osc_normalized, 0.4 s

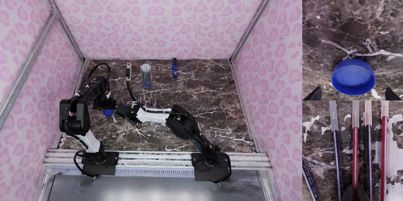R 263 113 14, 49 1 -87, 3 -100 0, 5. L 290 302 43, -2 1 -100, -1 -100 -1, 86. Camera -163 -3 963, 49 3 -87, 2 -100 -2

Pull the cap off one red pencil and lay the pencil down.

[0.001, 0.008, 0.039, 0.015, -0.014, 0.011, 1.00, 0.004, -0.128, 0.056, -0.159, -0.025, 0.059, 0.05]
